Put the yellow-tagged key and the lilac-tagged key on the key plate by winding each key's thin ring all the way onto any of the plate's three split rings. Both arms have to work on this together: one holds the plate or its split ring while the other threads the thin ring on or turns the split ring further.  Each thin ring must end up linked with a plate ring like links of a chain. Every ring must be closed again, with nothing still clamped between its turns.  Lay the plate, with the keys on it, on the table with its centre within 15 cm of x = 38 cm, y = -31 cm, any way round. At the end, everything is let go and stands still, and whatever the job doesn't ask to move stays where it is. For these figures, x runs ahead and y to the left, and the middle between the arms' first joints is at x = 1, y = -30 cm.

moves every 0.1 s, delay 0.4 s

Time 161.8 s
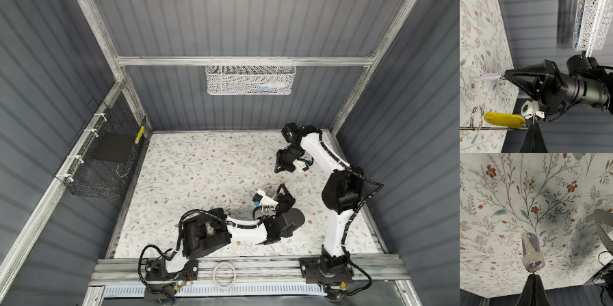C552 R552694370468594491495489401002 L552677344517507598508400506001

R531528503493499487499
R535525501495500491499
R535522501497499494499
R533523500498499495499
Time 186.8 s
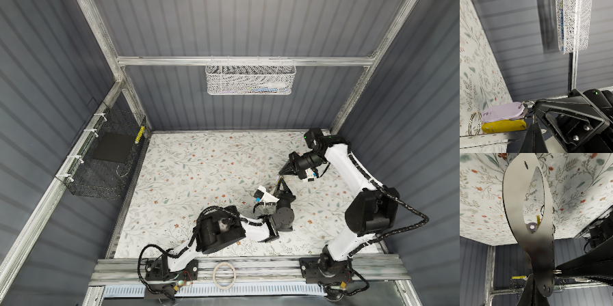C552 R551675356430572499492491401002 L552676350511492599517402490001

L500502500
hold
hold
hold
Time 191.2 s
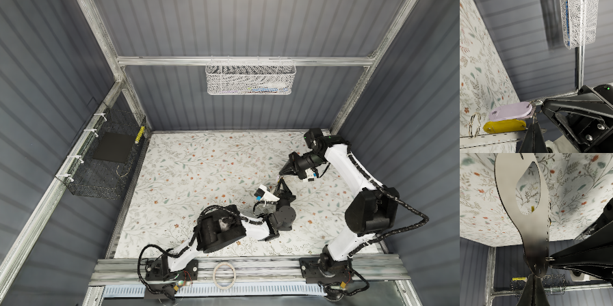C552 R552676356431572500491491401002 L553680352513496599525403493001

R499497498 L491511500497497508499
R499497499 L491511500498497508499
R499497499 L492511500498498507499
R499497500 L493510501499497506499
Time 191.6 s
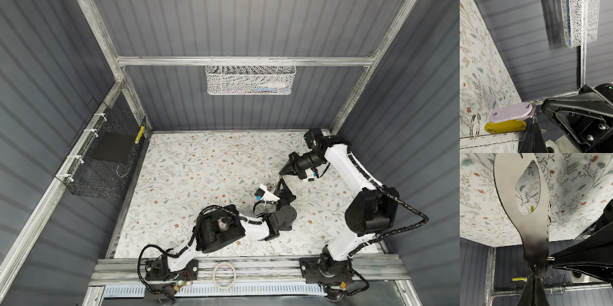C552 R552676356431572500491491401002 L553680352513497599525404493001

R499497501 L493510502499497505499
R499497501 L493510502499497505499
R499497501 L493510502499497504499
R499497501 L493509502499497504499
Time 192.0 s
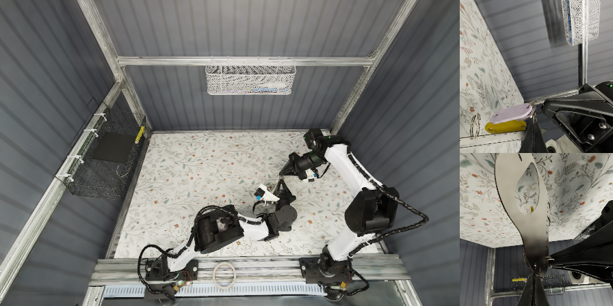C552 R552676356431572499491490401002 L553680351515498599528404494001

R499497501 L494509502499497504499
R499497501 L494509502499497504499
R499497501 L494509502499497504499
R499497501 L493510502496495509499
R499497501 L492510502492493514499
R499497501 L491511502490492518499
R499498501 L490512502488490520499
L489514501488490521499
L489515501488491521499
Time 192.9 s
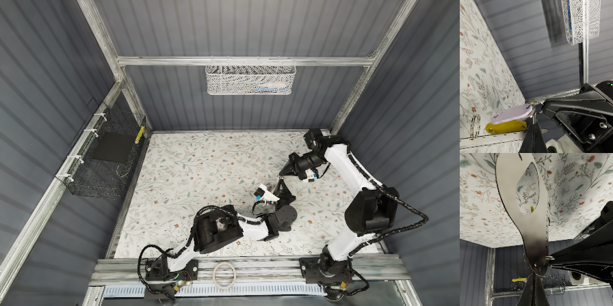C552 R552676356431572499491490401002 L553680351514499599530405495001

L488516500488492522499
L487517499487492523499
L487517499490494519499
R502502500 L489519500494495514499
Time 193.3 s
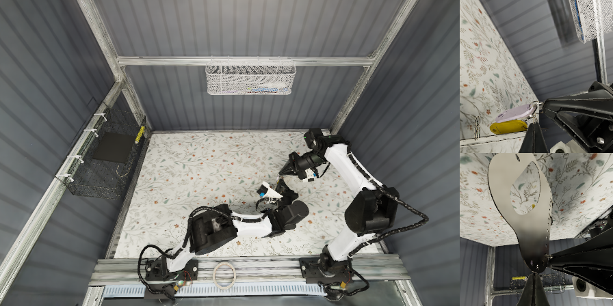C552 R551675356430572499491491401002 L553679352507510599543410506001

R503503500 L490520500497497510499
R503503501 L494518501498498507499
R504502501 L496518501498498506499
R504502501 L496518501498498506499
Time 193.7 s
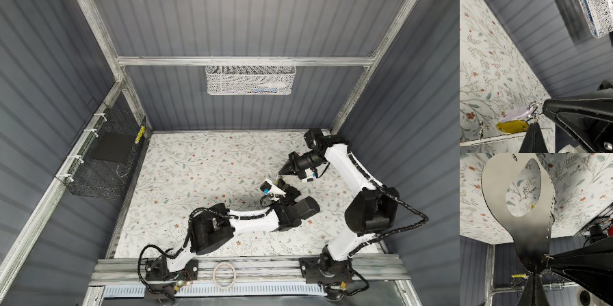C552 R550675356429570499492490401002 L551679351499521598556419518001

R504502501 L496518501498499507499
R504502502 L496518502498499507499
R504502502 L496518502498499507499
R504502502 L496518502498499507499
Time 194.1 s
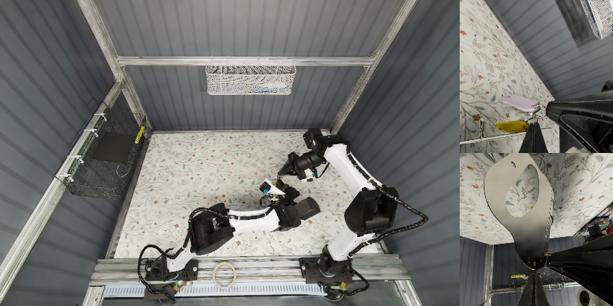C552 R550675356429571498493490401002 L550679351498521598556419518001

R503502502 L496518502498499507499
R503502502 L496518502498499507499
R503502502 L496517502498499506499
R503501502 L496518502498499506499
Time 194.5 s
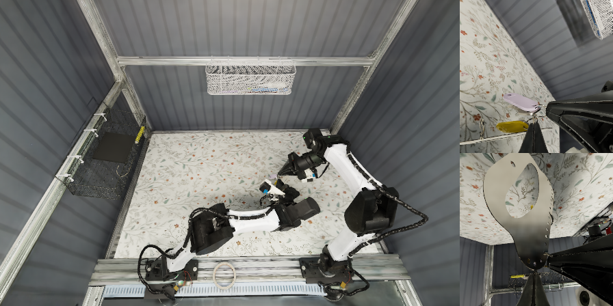C552 R550675355429571498493490401002 L550679351498521598556419518001

R503502502 L496517502498499506499
R503501502 L496514502500502514499
R503501502 L496510502502505522499
R502501502 L496506502504507528499
L495501502506508532499
R501500502 L496499503507508533499
R501500502 L496497503508508532499
R501500503 L496497504509507531499
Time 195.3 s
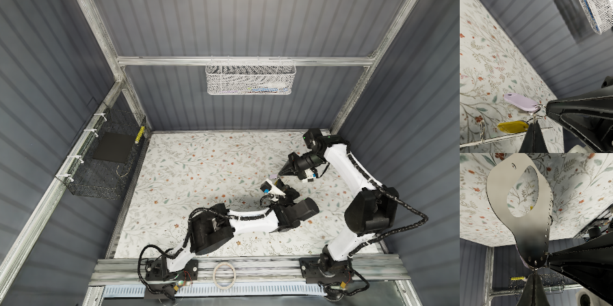C552 R551675355430572498492490401002 L551680351500519598563424515001

R501499503 L496497504509506530499
R500499504 L496496504510505529499
R500499504 L496496504511505529499
R500499503 L496496504509503528499
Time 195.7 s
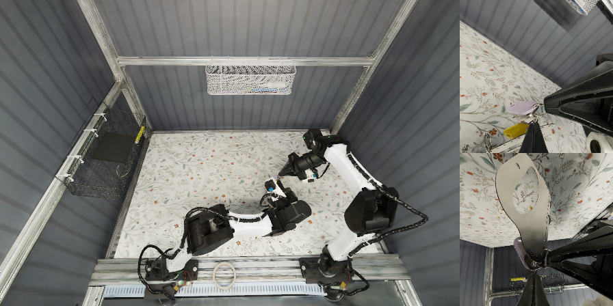C552 R551676355431572497492489401002 L550680351506513599583444502001

R500499503 L497496503507501527499
R500499502 L498496503506499526499
L498498502505499526499
L498499502504499526499
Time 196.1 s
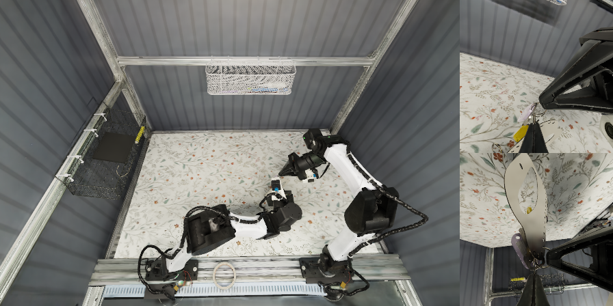C552 R551676355431572498492489401002 L549680351512506599596475489001

R499502501 L498500501504499526499
R499502500 L498499501504499526499
R499502500 L498499501504499526499
R499502499 L497498500504499526499
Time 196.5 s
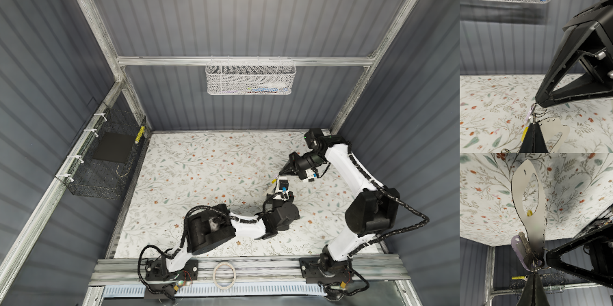C552 R551675356430572499492491401002 L549679351512505599599503487001

R499502499 L497497500504499526499
R499502499 L497496500504499526499
L497495500504499526499
L497494500504500525499
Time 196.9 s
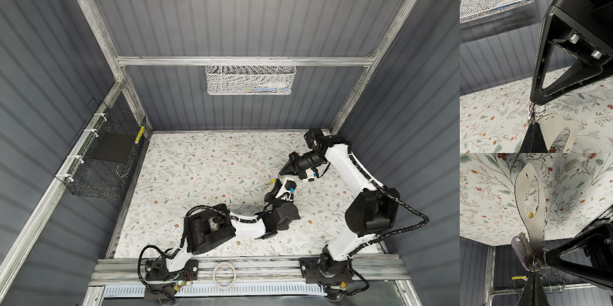C552 R551675356430572499491491401002 L549680352512505599595528487001

L497494500504500525499
L497493500504500525499
L497491500504499525499
L497490500504499526499
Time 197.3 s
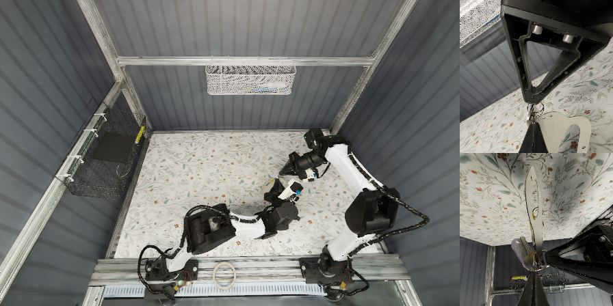C552 R551675356430572499491491401002 L549680352512505599583554487001

L497490500504499526499
L497489500504499526499
L497489500504499526499
L498488500503499526499
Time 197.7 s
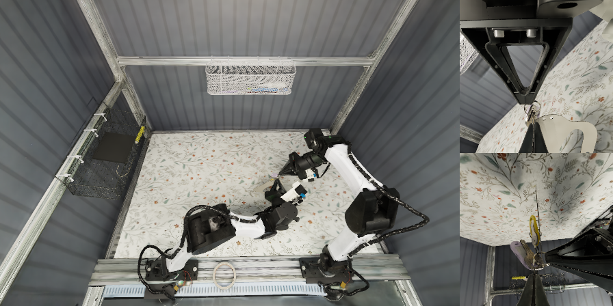C552 R551675356430572499492491401002 L548680352512505599563577488001

L498488500503499526499
L498487500504499525499
L499486500504499525499
L500486500504499525499
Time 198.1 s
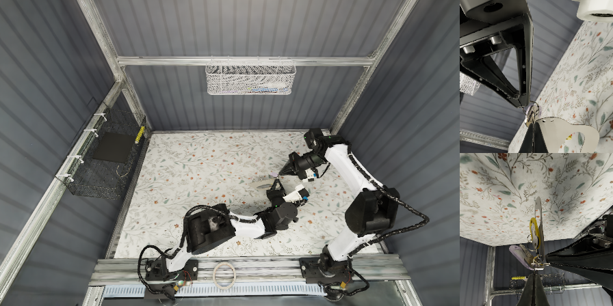C552 R551675356430572499492491401002 L548680352511505599543590490001

L500486500504499525499
L500486500503499517499
L500487500503499509499
L500487500502499503499
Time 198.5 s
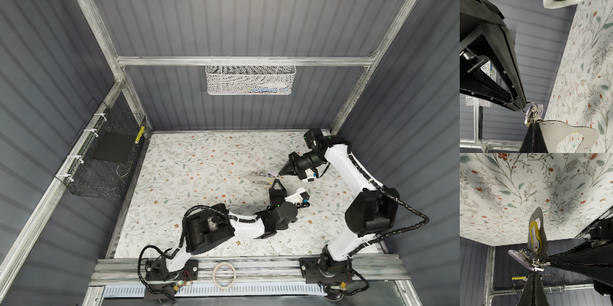C552 R551675356431572500492491401002 L548679352511506599516598493001

L500487500
L500487500502499497499
L500487500502499496499
L500488500502498496499
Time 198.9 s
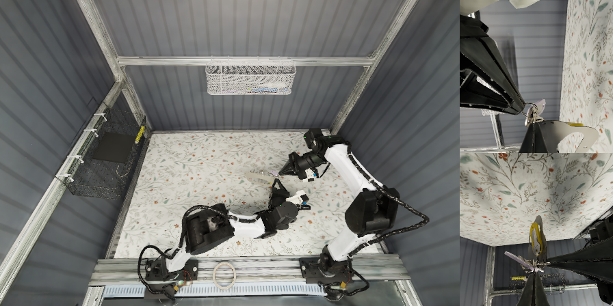C552 R551675356431572500492491401002 L548679352511506599496600495001

L500488500502499495499
L500489500502499495499
L501490499501499495499
L501490500501499495499
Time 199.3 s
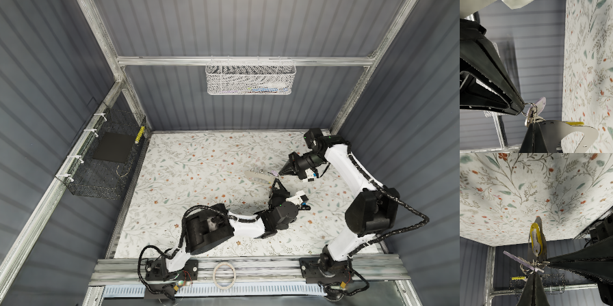C552 R551675356431572500492491401002 L548679352511506599493600495001

L501491500501500495499
L503492499501501495499
R501502499 L503493499501502495499
R501502499 L503493499501501495499
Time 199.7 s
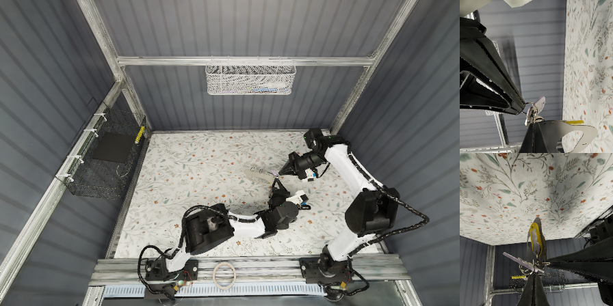C552 R551675356430571500492491401002 L548678352509506599492600495001

L503493499501501496499
L503494499501501497499
L503494499501501497499
L503495499
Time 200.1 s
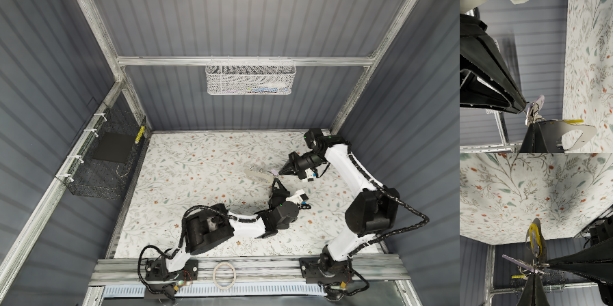C552 R551675356430571500492491401002 L547678352508505600493600495001

L503495499
L502497500
L501498500
L501498500
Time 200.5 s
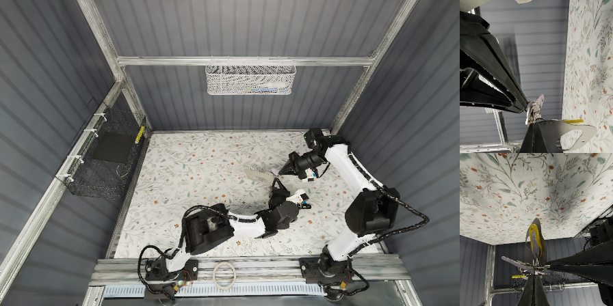C552 R551675356430571500492491401002 L548677352508505600495600496001

L501498500
hold
hold
hold
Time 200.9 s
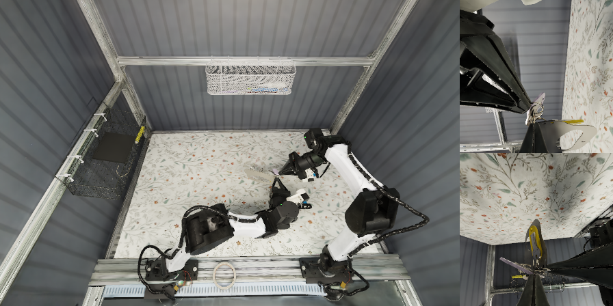C552 R551675356430571499492491401002 L548677352508504600496600496001

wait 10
R500501500500500500514
R500501500500500500509
R500500500500500500505
R498497503 L501504500
R498496504502500503500 L501508500499501503499
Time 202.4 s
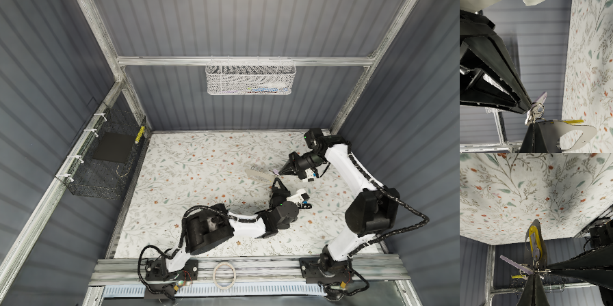C552 R551675356430571499492491401004 L548676352509504600497600496001

R497495505502500503500 L501512500498501505499
R497496504502499503500 L501513500498501505499
R496495504502499503500 L501512500498501505499
R497495504502499503500 L500511500499501504499
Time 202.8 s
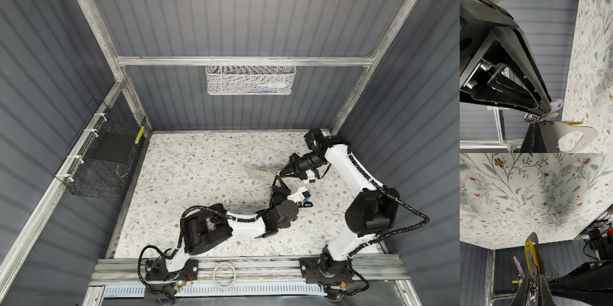C552 R552676355432573498491489401010 L548673352508502600501600497001

R497494504503500507500 L500511500498501496499
R498494504504500510500 L500511499498500487499
R499495503503501513500 L500511499497500480499
R499497500503501514500 L500512499497500476499
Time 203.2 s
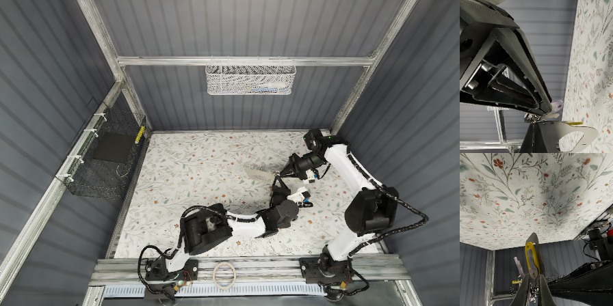C552 R552677355432573497491488401010 L548673352508503600500600497001

R499496500503501514500 L500512499497500474499
R499494500505500514500 L499512499497499473499
R500491500505500511500 L499512499498499481499
R500491500505500507500 L498512499498499488499
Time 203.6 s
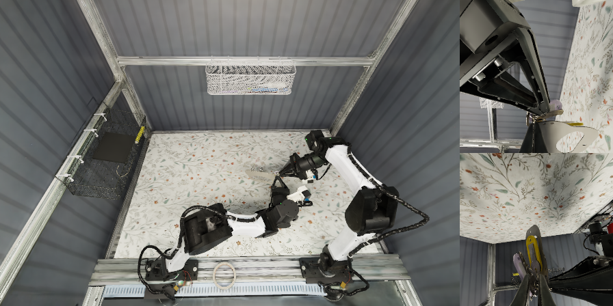C552 R552677356424565498491487401010 L548674352509503600515599495001

R500492499505500504500 L498512499499499494499
R500493499504500502500 L498512499
R500494498504500501500 L499511499
R501493498504500501500 L499511499
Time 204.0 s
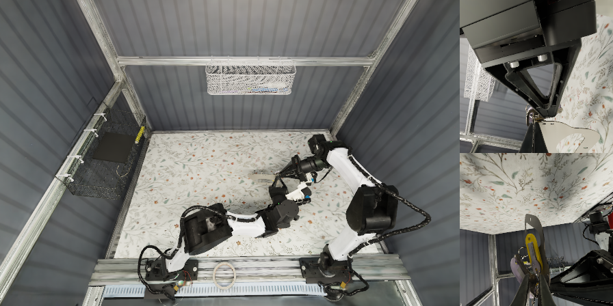C552 R552677356418558499491486401009 L548674352510503599534594493001

R501494498504500501500 L499511499
R501496499 L499510500
L500507500
L500503500
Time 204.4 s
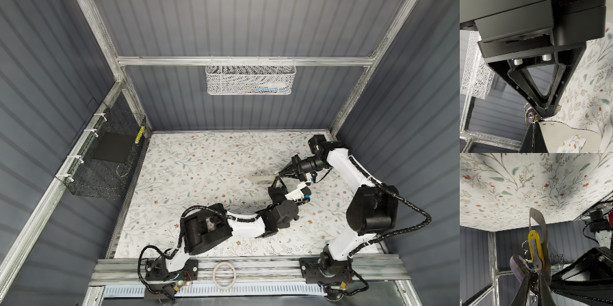C552 R551677356417556500492487401009 L548674352510503599538592493001

hold
hold
R500499500 L500501499499500497499
R499497501 L501501499499500492499
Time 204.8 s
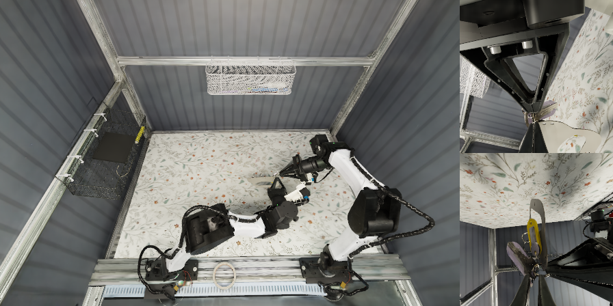C552 R552675356417556502492490401009 L548677352510504599538592493001

R499496501 L501501499499500489499
R499494502 L501501500499500487499
R498493502 L501501500499500486499
R498492503 L502500500499500485499
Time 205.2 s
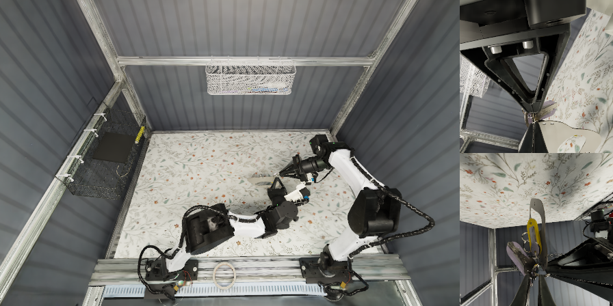C552 R552675356417556502492490401009 L548677352510504599541591492001

R498493502 L502500499499500489499
R499495501 L501499499499500492499
R499497500 L501497500500500496499
R499497500 L501497500
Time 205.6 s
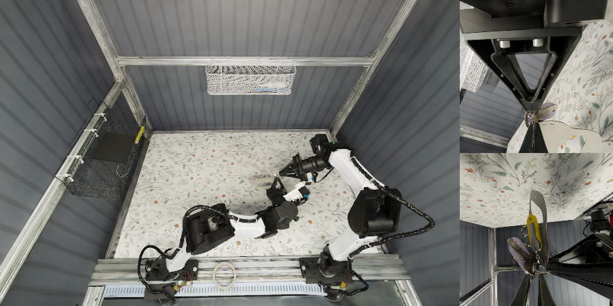C552 R552675356417555502492491401009 L548677352510504599550586492001

R498497500 L501497500
R499498501 L501497499
L501497500
L501497500
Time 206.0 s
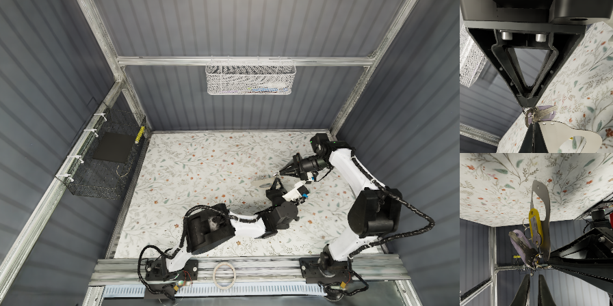C552 R551674356417555502492492401009 L548678352510504599557582491001

R500502500 L501497500
R500502501 L501497500
R500502501 L501497500
R500502501 L500498500
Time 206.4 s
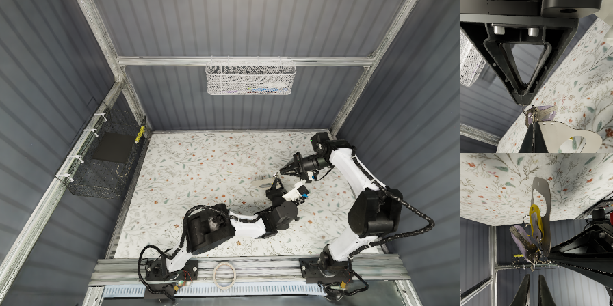C552 R551673356417555502492492401009 L548678352510504599557582491001

R500503501 L501498500
R500503501 L501498500
R500503501 L500498501
R500502501 L500498501
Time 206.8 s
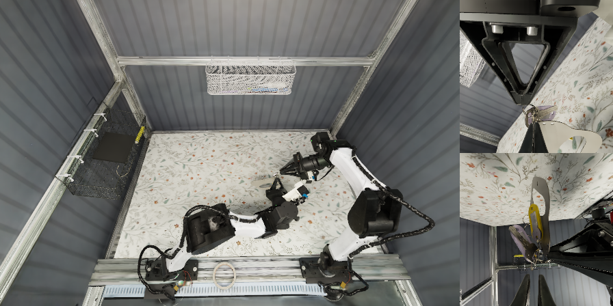C552 R551673356417555502491491401009 L548678352510504599557582491001

L500498500
L501498500
hold
hold
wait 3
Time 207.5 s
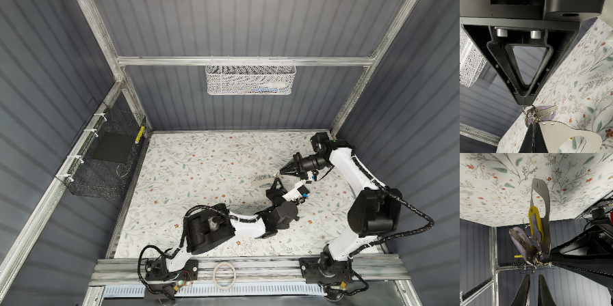C552 R551673357417555502491490401009 L548677352510504599557582491001

R499501500
R498501501
R497502501
R496502501
R497502500
R498502500
R499502499
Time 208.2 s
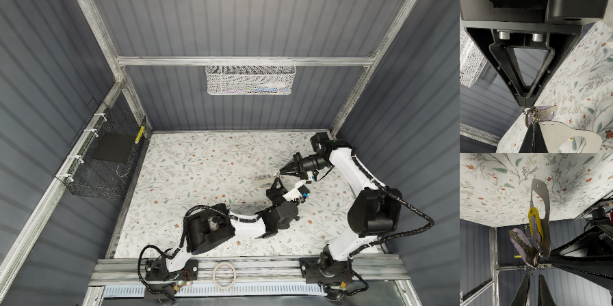C552 R551673357417555502491490401009 L548677352510504599557582491001

R499502499
R499502499
R500502499
R500502499
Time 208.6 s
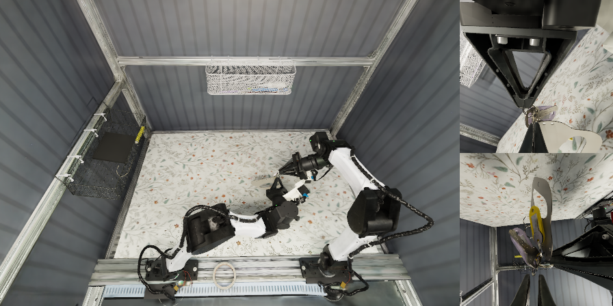C552 R551673357417555502491491401009 L548677352510504599557582491001

R500502499
R500502499
R500502499
R500502499
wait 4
R500500500499500500495
R500500500500500500495
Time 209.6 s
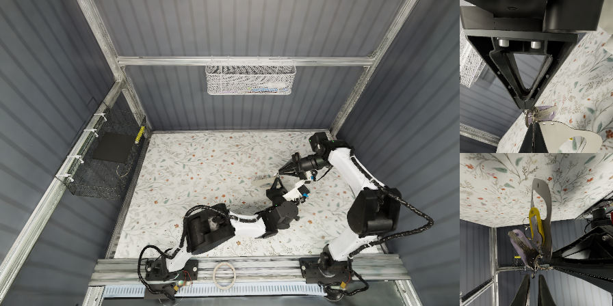C552 R551674357417556502491490401009 L548677352510504599557582491001

hold
hold
hold
hold
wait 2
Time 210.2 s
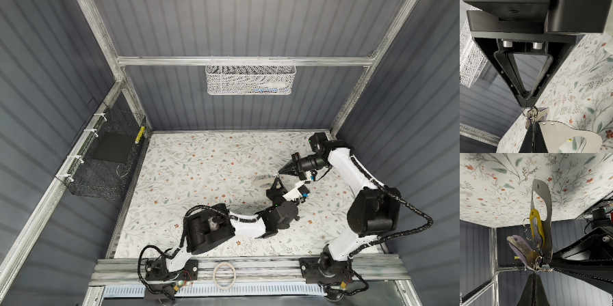C552 R550674357417556502491490401002 L548677352510504599557582491001

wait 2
R500499500500500496500 L498497500500500507499
R500499500500499491500 L496495501500500514499
R499498500500499487500 L495492501499500519499
R499497501499499486500 L494489501499500522499
R500497501498500490500 L495488501500500517499
R501498501498500490500 L496488501500500518499
R502500501498500488500 L497489501500500519499
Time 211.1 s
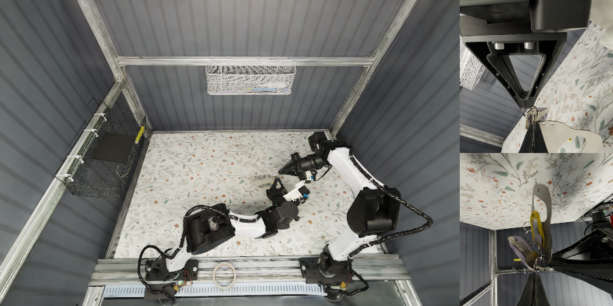C552 R550674357421561501492491401002 L548678352509505599549587491001

R501499501498500486500 L498488501500500522499
R501499501499500486500 L498487501500501523499
R501499501499500485500 L498487501500501524499
R501499500498500485500 L498487501500501524499
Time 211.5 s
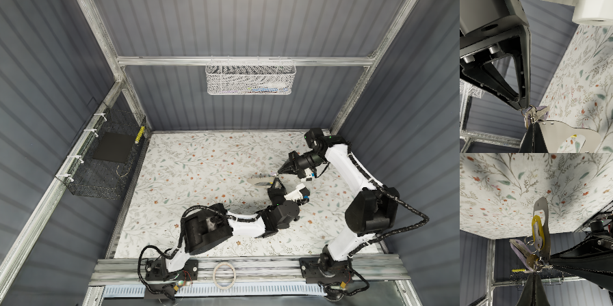C552 R550674357427568500492491401002 L548677352509507599534594491001

R501499500498500485500 L499487500500502524499
R501500500498500485500 L499487500499502524499
R501500499498501489500 L500486499499502517499
R502500499498501493500 L500485500500502511499
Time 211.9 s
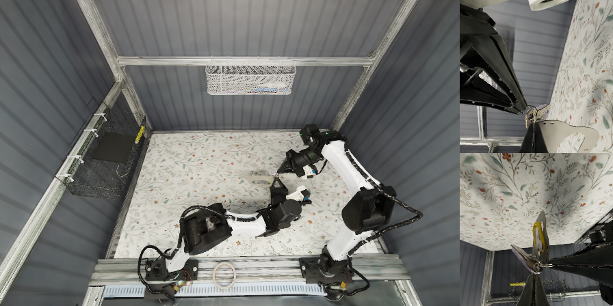C552 R549674357437578498493492401002 L547677353507508599512599491001

R502500499498501497500 L501485499500502506499
R501500499498501498500 L500483500500502503499
L500483499
L500483499
